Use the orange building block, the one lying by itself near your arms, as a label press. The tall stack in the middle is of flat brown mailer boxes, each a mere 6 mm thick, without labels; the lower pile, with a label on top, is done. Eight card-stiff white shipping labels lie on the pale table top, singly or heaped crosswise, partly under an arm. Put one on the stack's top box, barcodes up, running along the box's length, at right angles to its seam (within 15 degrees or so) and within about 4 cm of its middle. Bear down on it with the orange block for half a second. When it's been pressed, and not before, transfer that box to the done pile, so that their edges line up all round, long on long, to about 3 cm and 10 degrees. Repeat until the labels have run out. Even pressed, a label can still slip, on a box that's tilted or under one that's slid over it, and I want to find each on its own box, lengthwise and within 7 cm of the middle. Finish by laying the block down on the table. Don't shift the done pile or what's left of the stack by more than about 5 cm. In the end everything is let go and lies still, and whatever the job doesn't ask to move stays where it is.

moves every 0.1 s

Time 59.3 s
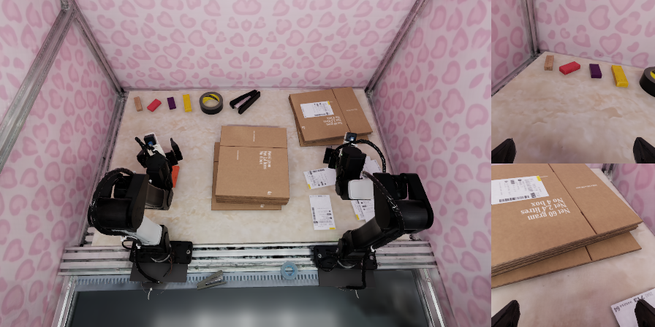C561 R599717389522549584597489480095 L421711386472516595595488530095

R496511487492499502500 L502514495491502501500
R492522474483497503500 L504527490482503501500
R485524452473495506500 L506533480473506502490
R478523436467493509500 L508534474467508502490
R472514417463493512500 L511527468463511502483
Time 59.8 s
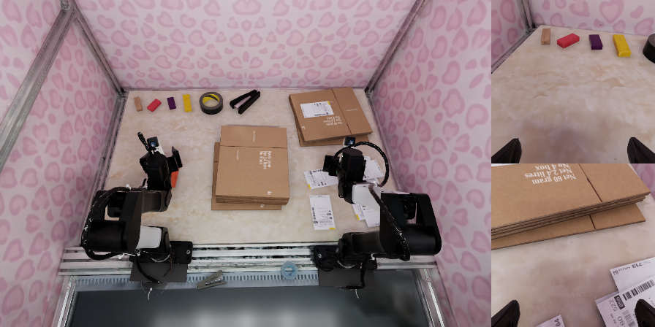C561 R596719378517565574599490486095 L423717380476535590596495527083

R469513402458493513500 L511523463459513502488
R468506398457494512500 L511518460458514501485
R469498400457495510500 L512516457457514500490
R470495407460497507500 L513516457457514498490
R473495411463498505500 L513513458458514497495
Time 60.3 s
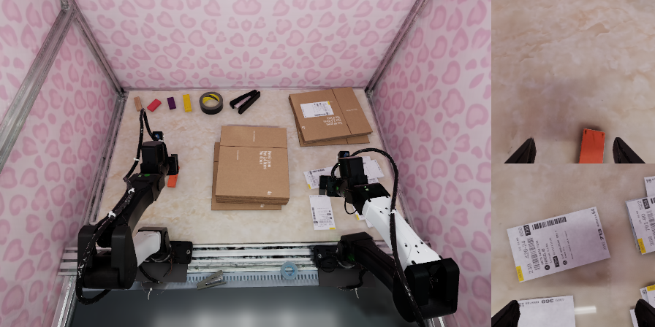C561 R582714349501589546600499500095 L428716370489569572599503512062

R477497425468498503500 L511511462461513495500
R481496439474499502500 L510511465464512495500
R486495458482500502500 L508510471470510495500
R489494472488499501500 L507506477476508496500
R494495484494500501500 L504501487484505497500
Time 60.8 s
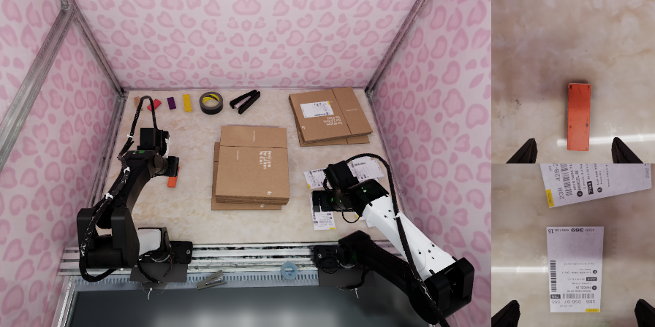C561 R574714334496597524600502507095 L431718362500590544600500500061

R497495492497500500500 L502498495490503498500
R499495496 L500497498495502499500
R500495497 L499496498497501499500
R500495497 L499496498
R500495497 L499495499
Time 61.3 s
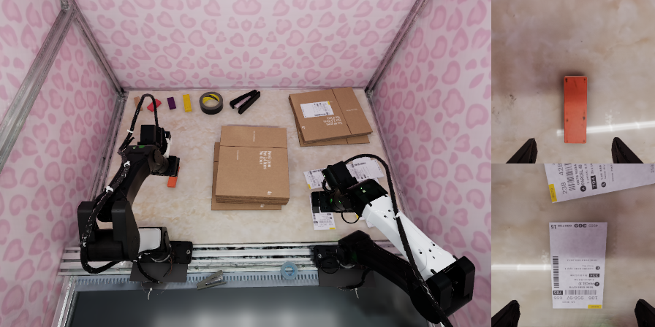C561 R574714332496597523600502507095 L431718361502593538600498498061

R500495497 L499495500
R501495497 L499495500
R501496497 L499496501
R501499497
R501500498
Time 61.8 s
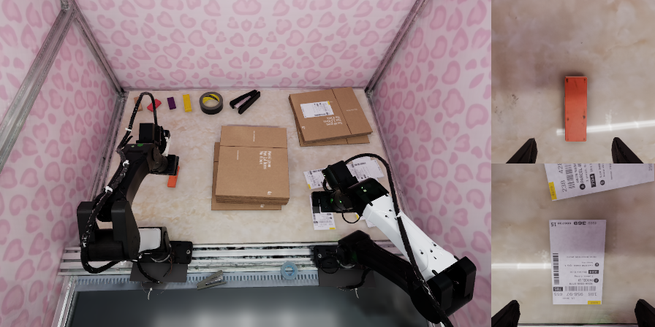C561 R574713332496598522600502506095 L431717361503593537600498498061

hold
hold
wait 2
R497503507503500502500 L500502505502500500500
R495507512505499503500 L500504510504500500500
R494520517506499503500 L501513513505500500500
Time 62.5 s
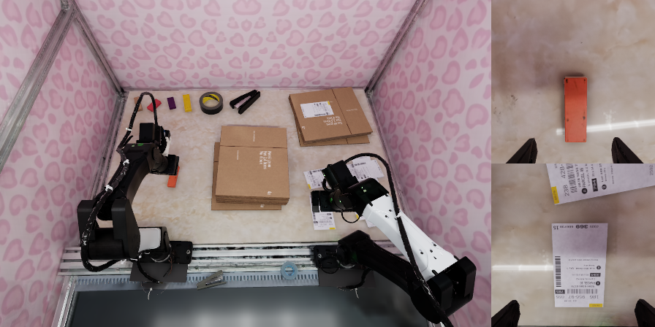C561 R573713333495597524600504507095 L431718362503593537600498498061

R495533517505499503500 L502521515505501500500
R499544512 L502530511503501500500
R500545510502499501500 L503534507
R499538506502499500500 L503531504502501500500
R499531504501499500500 L503527501501501500500
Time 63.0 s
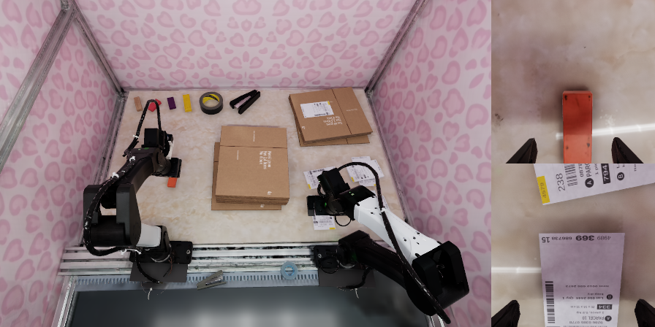C561 R573727334495597523600503506095 L431727364503593537600498498061

R500523502 L503520499
R502519500500500500500 L503516497500501500500
R502515498 L503512496
R503513496498499499500 L503509496
R503511496 L503508496
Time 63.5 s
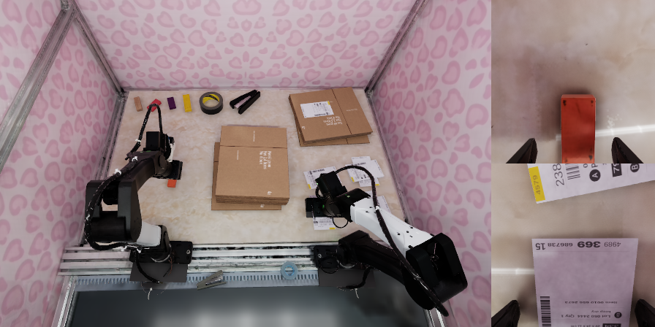C561 R573733335495597523600503506095 L431732364503593537600498498061

R503509496 L503507496
R503508496 L503507496
R503507496 L503507495
R503507495 L502506496
R503507495 L501503498
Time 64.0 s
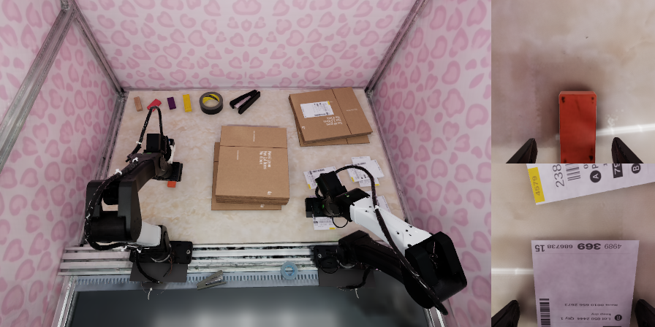C561 R573733335495597523600503507095 L431733363503593537600497498061

R503507495
R503507494
R503507494
R503507493497500499500
R503507492497500499500
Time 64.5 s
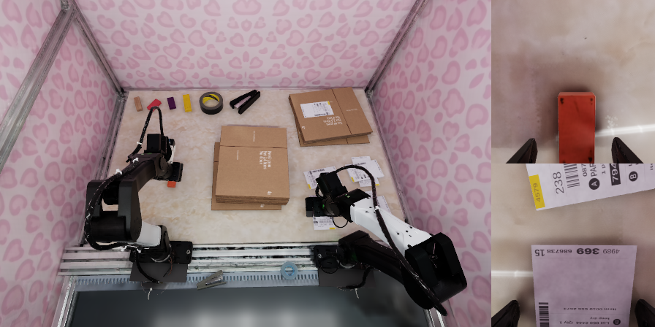C561 R573733336495597525600503507095 L431733363503593537600497497061

R503507492497501499500
R503507491496501499500
R503507491496501499500
R503507491496500499500
R503505490496500499469 L501502502500500500492
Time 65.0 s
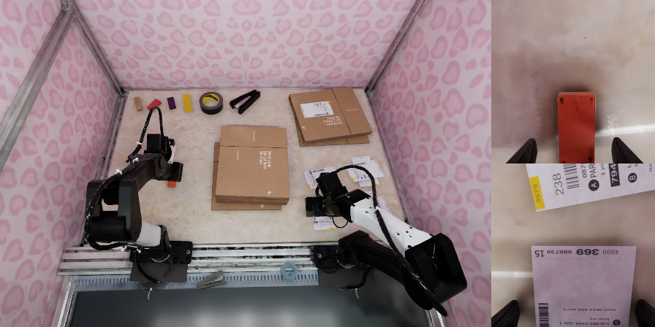C561 R573733336495597526600503507088 L431733363503593537600497497059

R503503489495501498469 L501504505501500500492
R504503487494501498483 L502508504501500500488
R504503486493500498490 L501510503500499500492
R507497482491501497490 L501507501500499500484
R508491477489501496490 L500503501500499500487
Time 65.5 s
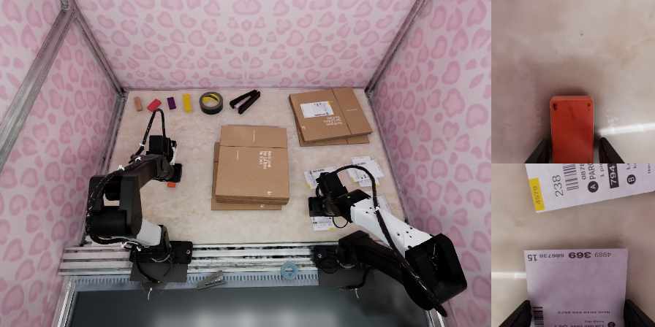C561 R574733336495597525600503507074 L432736363504593536600497496038

R508473477489502496490 L499501502501499500489
R506455481490503496490 L499500502500499500495
R494435499496505498490 L499500501500499500494
R483425513500506500490 L499500501500499500495
R469431525502506500490 L499500501500499500491
